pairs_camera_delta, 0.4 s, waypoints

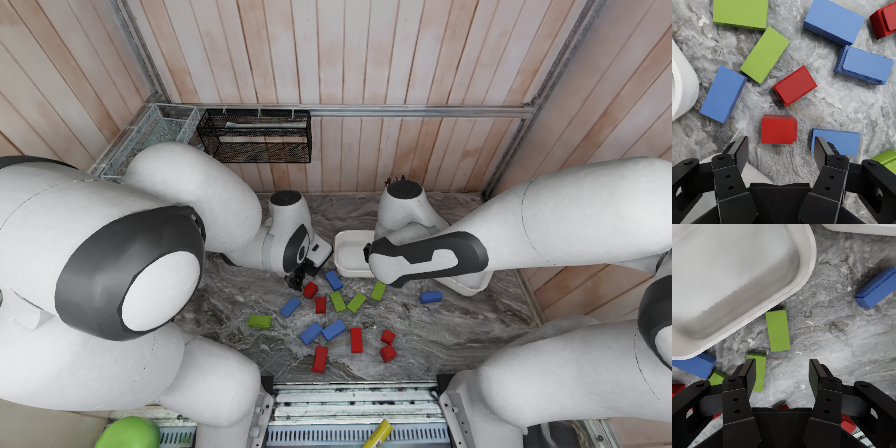R 136 141 837, 0 64 77, 84 41 -35, 48. L -85 164 879, 7 68 73, -54 64 -54, 59. Camera 879, 0 -63 -77

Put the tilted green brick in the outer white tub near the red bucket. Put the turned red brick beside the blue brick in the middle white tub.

R: position x=-3 y=+48 z=+61 rotation rx=+0.6 ry=-5.0 rz=-5.6 grip=+1 | L: position x=+2 y=+17 z=+24 rotation rx=+0.3 ry=+1.2 rz=+0.7
